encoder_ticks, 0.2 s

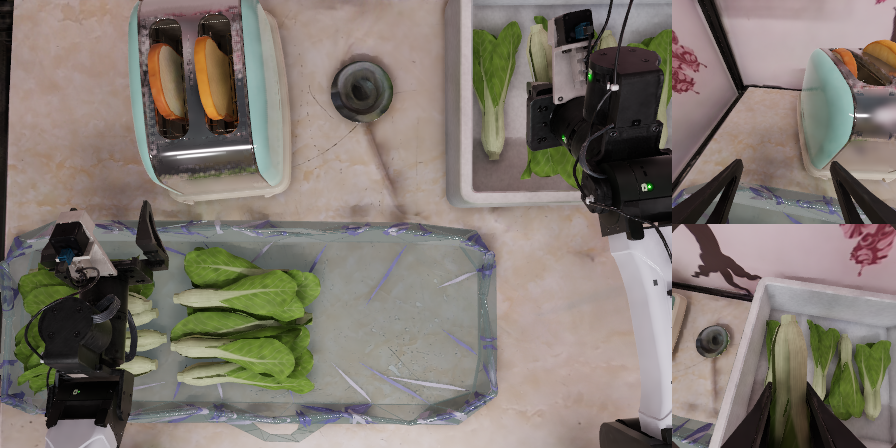R joints 7 126 122 -49 -3 -3, 563 -224 185, 59 13 -80, 20 -98 -1, 32. L joints 2 82 32 28 -3 -3, 410 328 145, 93 9 -36, 10 -99 2, 94. Camera 366 10 953, 4 3 -100, 0 -100 -3
2130,3484,3440,1487,2014,2013,32,2067,2980,2410,2371,2018,2014,94

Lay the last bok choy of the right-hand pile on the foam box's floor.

2113,3613,3576,1471,2081,2103,28,2067,2980,2410,2371,2018,2014,94
